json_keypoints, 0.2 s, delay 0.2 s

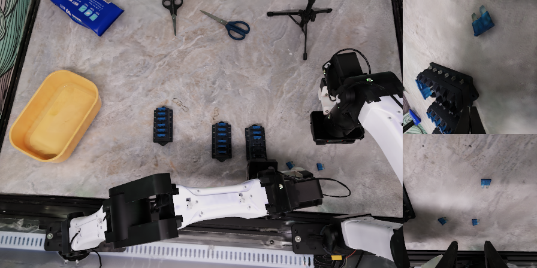R 228 -271 107, -1 -4 -100, 2 -100 4, 30. L 175 -121 32, 59 1 -81, -81 -1 -59, 0. Camera -2 -5 845, 31 3 -95, 1 -100 -3
{"right": {"points": [229.6, -266.9, 226.5, 227.4, -246.5, 105.7, 228.4, -296.2, 107.5]}, "left": {"points": [104.3, -122.4, 129.1, 167.1, -120.9, 26.3, 183.2, -120.7, 38.1]}}

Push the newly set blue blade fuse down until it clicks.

{"right": {"points": [234.6, -225.5, 222.9, 232.4, -205.6, 102.1, 233.5, -254.5, 103.9]}, "left": {"points": [107.1, -123.4, 127.1, 170.9, -122.0, 25.0, 186.9, -121.8, 37.0]}}
